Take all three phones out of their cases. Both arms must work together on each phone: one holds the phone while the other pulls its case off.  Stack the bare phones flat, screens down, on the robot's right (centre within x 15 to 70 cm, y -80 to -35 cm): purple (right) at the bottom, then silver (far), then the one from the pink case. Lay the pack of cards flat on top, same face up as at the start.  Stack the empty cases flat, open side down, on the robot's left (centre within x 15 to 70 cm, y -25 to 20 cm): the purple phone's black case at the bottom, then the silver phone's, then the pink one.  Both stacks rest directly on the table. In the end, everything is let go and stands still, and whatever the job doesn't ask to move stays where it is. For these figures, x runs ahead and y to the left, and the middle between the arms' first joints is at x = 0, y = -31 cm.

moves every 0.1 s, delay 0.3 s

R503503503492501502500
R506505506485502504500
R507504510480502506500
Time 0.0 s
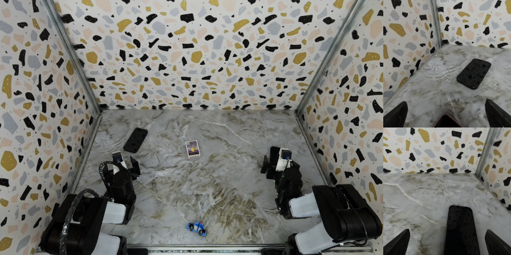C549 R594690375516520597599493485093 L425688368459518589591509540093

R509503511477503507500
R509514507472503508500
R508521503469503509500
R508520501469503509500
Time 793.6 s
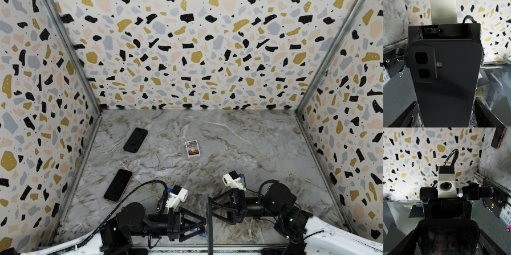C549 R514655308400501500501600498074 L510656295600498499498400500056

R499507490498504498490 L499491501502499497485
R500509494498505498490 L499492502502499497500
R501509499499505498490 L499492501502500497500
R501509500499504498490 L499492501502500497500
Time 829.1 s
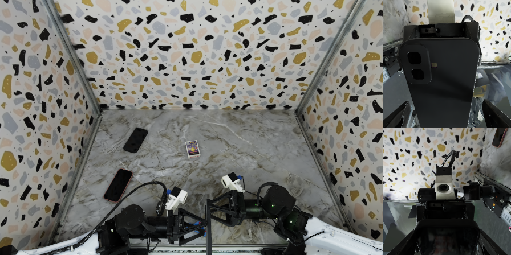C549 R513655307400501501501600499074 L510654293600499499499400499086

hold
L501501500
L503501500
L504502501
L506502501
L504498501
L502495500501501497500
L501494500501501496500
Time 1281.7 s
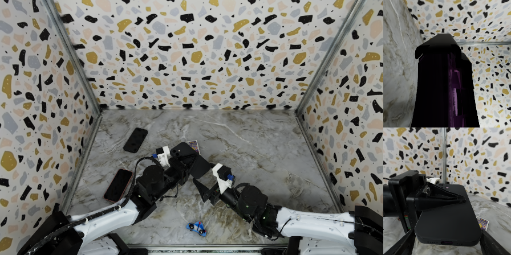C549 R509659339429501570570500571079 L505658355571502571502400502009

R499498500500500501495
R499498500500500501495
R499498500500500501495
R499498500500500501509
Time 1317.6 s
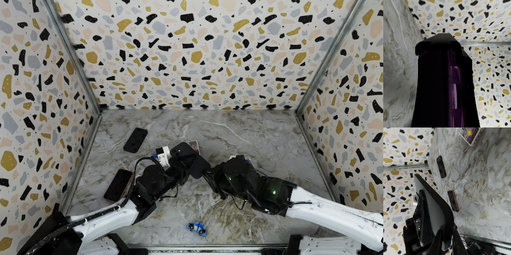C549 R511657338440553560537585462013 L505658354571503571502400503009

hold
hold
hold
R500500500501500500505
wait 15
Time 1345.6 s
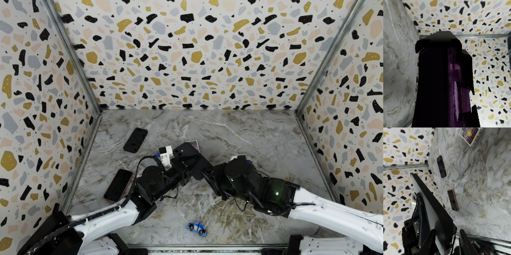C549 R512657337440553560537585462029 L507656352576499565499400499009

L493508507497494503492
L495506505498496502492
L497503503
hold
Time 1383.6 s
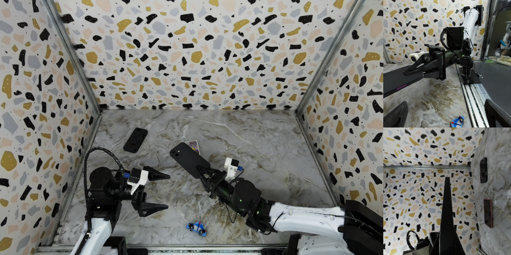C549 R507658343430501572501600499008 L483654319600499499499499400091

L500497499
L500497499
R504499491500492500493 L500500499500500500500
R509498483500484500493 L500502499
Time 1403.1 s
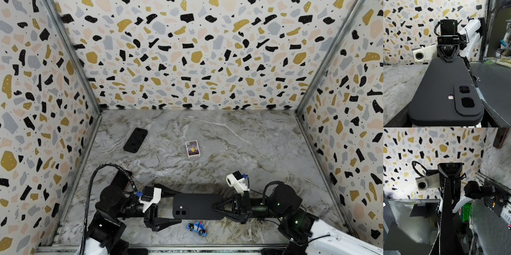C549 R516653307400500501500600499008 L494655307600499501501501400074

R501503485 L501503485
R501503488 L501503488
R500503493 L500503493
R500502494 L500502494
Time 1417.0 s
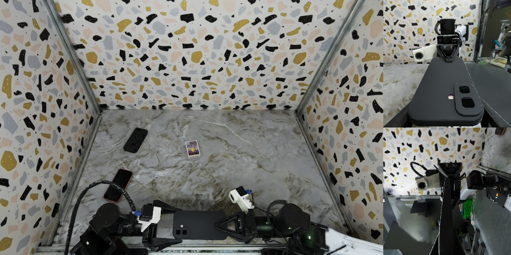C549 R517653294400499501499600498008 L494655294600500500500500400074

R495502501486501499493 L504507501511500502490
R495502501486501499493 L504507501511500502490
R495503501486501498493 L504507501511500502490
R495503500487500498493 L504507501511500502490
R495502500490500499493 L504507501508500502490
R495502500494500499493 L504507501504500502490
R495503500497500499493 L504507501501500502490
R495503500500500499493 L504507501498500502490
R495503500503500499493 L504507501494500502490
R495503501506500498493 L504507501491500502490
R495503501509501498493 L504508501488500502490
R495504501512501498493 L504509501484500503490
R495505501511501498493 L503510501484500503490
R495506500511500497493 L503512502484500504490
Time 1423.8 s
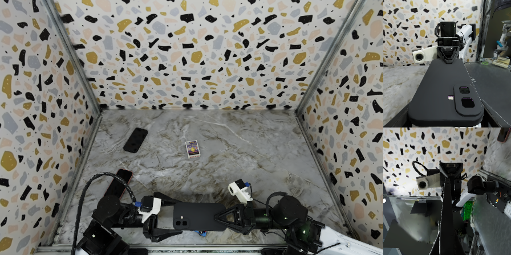C549 R517652301400498501498600501008 L494654301600499500500501400074

R498502513497499498493 L501507514
R498500512 L501505512
R498499511 L501504512
R497498513 L501503513
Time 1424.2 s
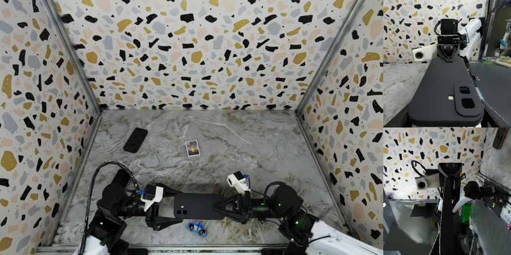C549 R517654308400499502499600499008 L494656308600500500500499400074

R498498508 L501502508
R498497506 L501501506
R498498506 L502499506
R497497508 L502499508
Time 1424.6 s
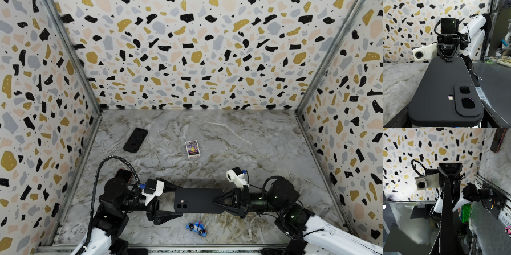C549 R517655313400500501500600498008 L494657313600500500500498400074

R497497509 L502498509
R497496509 L502497509
R498495506 L502496506
R498495503 L502496503
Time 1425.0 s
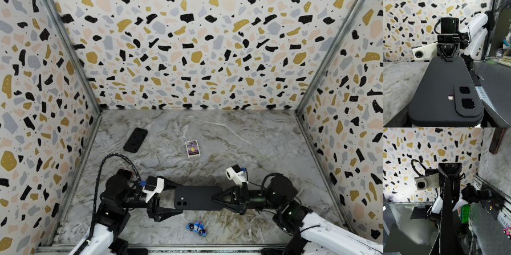C549 R517655315400501501501600498008 L494658315600500500500497400074

R498495501 L502496500
R498495501 L502496500
R498495501 L502496500
R498495501 L502496500
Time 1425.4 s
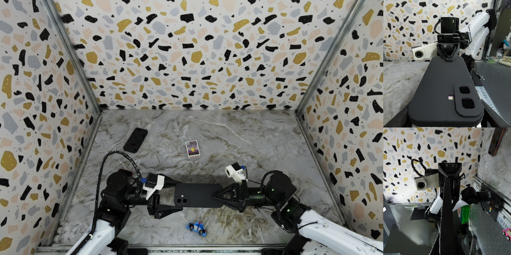C549 R517655317400501501501600497008 L494658317600501500500497400074

R498495501 L502496500
R498495500 L502496500
R498495501 L502496500
R498495501 L502496500
R498495500 L502496500
R498495500 L502496500
R498495501 L502496500
R498495501 L502496500
R498495500499501500523 L502496500
R498495500499501500523 L502496500
R498496501498501499518 L502496500
R499502501497501498500 L501494499
R500504501496501498500 L500496499
R500506501496501498500 L500497499
R500505501497501498500
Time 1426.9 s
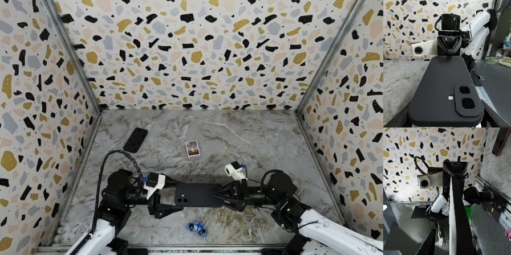C549 R516653317400499500499600500029 L494658317600501500500495400074

R500504501497501498500 L500498499
R500503500 L500497499
R501502500 L500497499
R501502500 L500497500
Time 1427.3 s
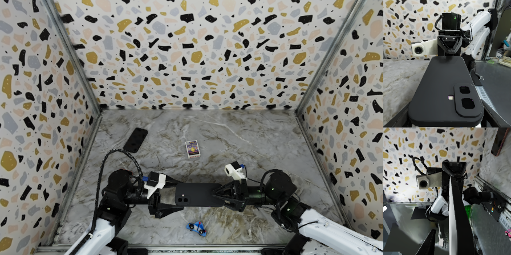C549 R516653317400500501500600498029 L495658317600502501501494400074

L500497500
L499497500
L499497500
L500497500
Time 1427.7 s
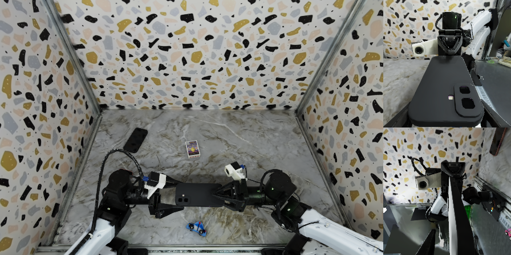C549 R516654317400501501501600497029 L495658317600502501501494400074

R500502500 L500497500
R500502500 L500497500
R500502500 L500498500
L500498500
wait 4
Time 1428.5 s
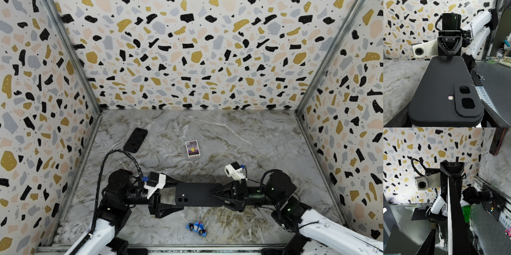C549 R516654317400501501501600497029 L495658317600502501501495400074

hold
R500504500
R500507500
R503508500
R506510500
R513510499
R519509499
R522506497
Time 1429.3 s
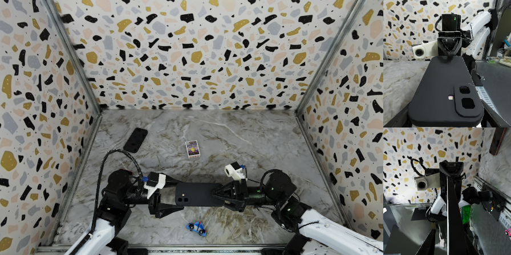C549 R516654317400501502501600496029 L495658317600502501501496400074

R520508495
R515512494498497498500
R512513494497497495500
R511513495497497492500
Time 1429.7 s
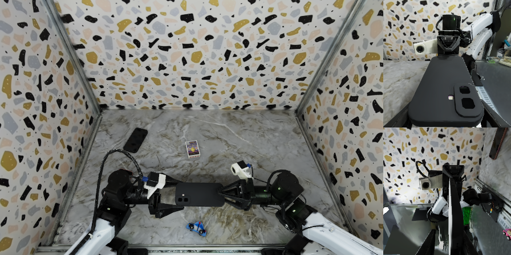C549 R522653318400499504499600499029 L495658317600502501501496400074

R509512496498497491500
R505507497499497486500
R502504496499497481500
R502505496499498476500
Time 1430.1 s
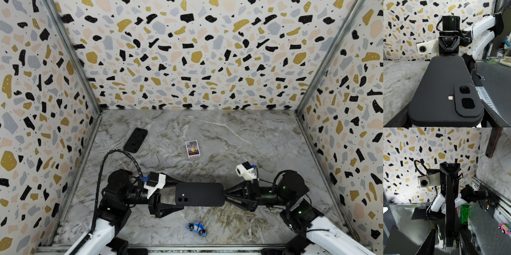C549 R526654317400503503503600497029 L495657317600502501501496400074

R502513497498499472500
R503522496496499469500
R504525496496500467500
R506523496496500467500
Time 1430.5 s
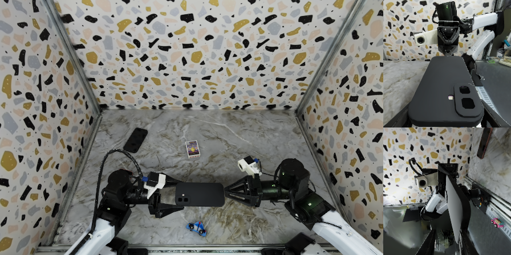C549 R526649318401517503517599501029 L495657317600502501501496400074

R508520495497500468500
R509519496498500476500
R510519496498500484500
R509518496498500490500
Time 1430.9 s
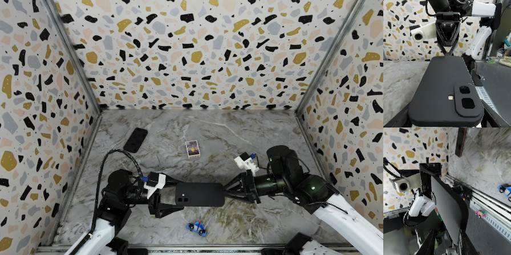C549 R524650318410543501543590499029 L495657317600502501501496400074

R506512497498500494500
R503508498499500496500
R502506498
R500504498
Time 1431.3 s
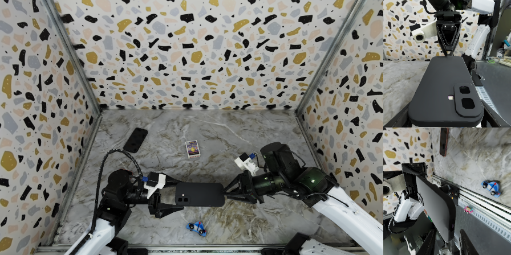C549 R526653317417556501556583497029 L495657317600501501501496400074

R500503499
hold
hold
hold
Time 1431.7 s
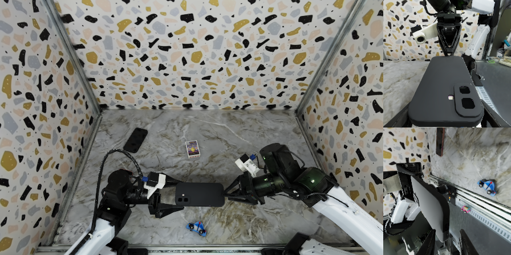C549 R527655317419558501558581497029 L495657317600502501501496400074

hold
R497501501
R495501502
R494502503
R492501504
R494499504
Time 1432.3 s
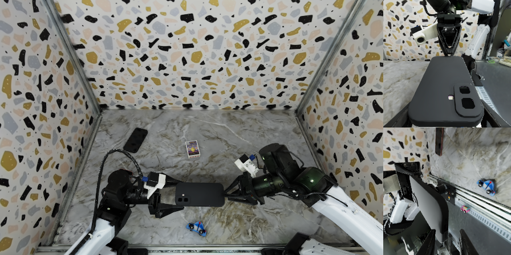C549 R527655317419559500559581497029 L495657317600502501501496400074

R495498504
R497497504
R497498504
R497498503
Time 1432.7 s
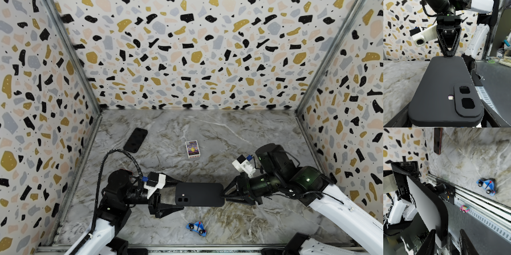C549 R525656317420560499560580497029 L495657317600502501501496400074

R497498503
R498498503
R499499501
hold
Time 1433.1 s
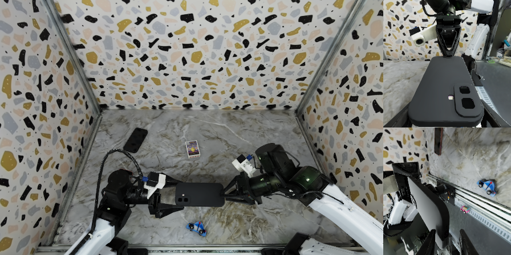C549 R525656317419559500559581497029 L495657317600502501501496400074

hold
hold
hold
R500501500500499500495
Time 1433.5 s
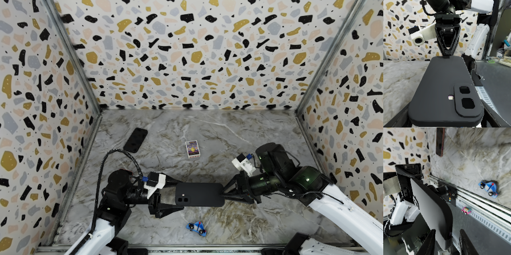C549 R525655318419558501558581497030 L495657317600502501501496400074

R500501500500499500495
R500501500500499500495
R500501500500499500495
R500501499500499500495
R500501499500499500495
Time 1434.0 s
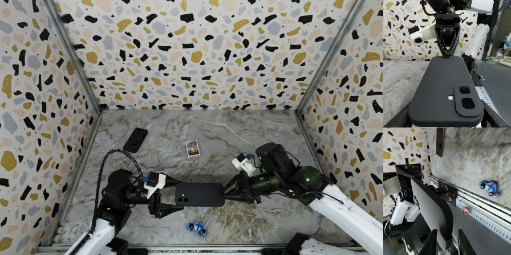C549 R525655318419558501558581497026 L495657317600502501501496400074

R500501499500500500495
R500500499500500500495
R500501499500500500495
R500501499500500500495
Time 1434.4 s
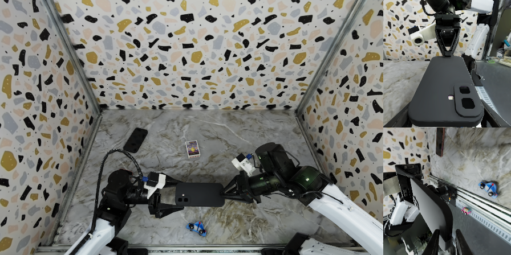C549 R525655318419558500558581497019 L495657317600502501501496400074

R500501499500500500495
R500500499500500500495
R501500499499500500495
R501500499499500500495
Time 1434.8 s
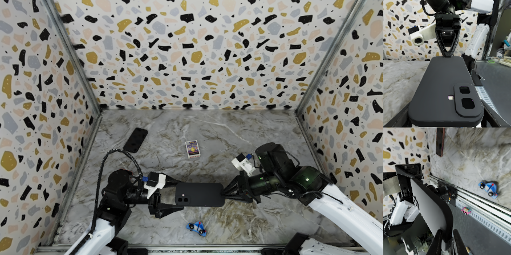C549 R524655318419558500558581498013 L495658317600502501501496400074

R500500499500500500509
hold
hold
hold
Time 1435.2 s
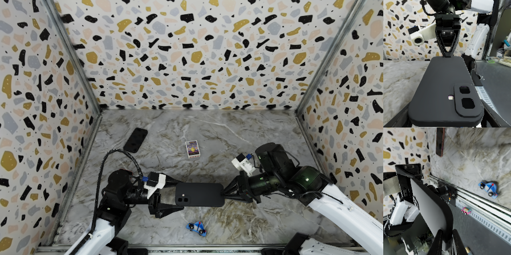C549 R524655318419558500558581497012 L495658317600502501501496400074

R500500500500500500490
hold
R500500500500500500489
R500500500500500500489
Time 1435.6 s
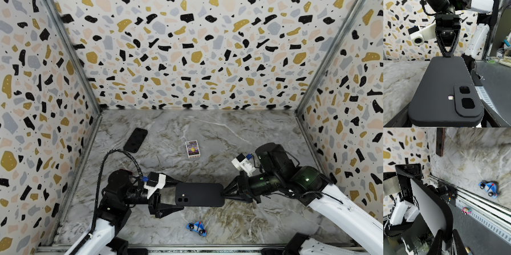C549 R525655318419558500558581497012 L495658317600502501501496400074

R501500500500500500489
hold
hold
hold
hold
L500500500500500500504
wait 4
